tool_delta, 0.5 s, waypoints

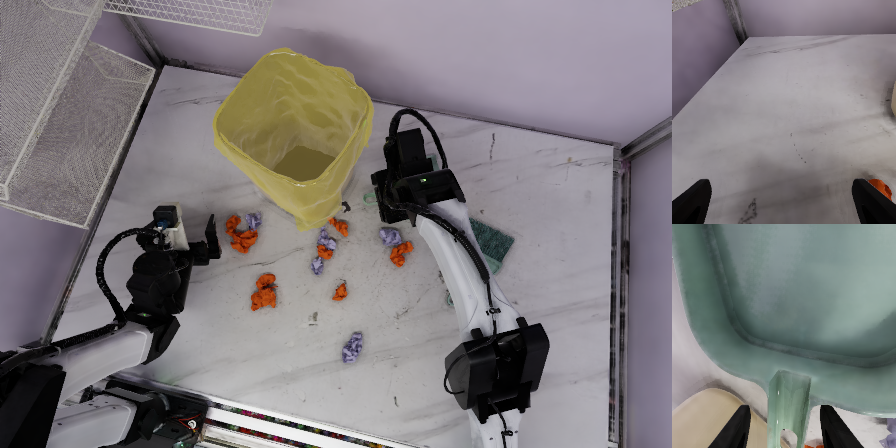R 99 729 259, -16 94 31, 25 34 -91, 49. L -304 708 198, -8 42 91, 99 12 3, 93. Camera 770, 0 97 26, 100 0 0

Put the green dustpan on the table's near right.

R501500500500500500478 L500500500
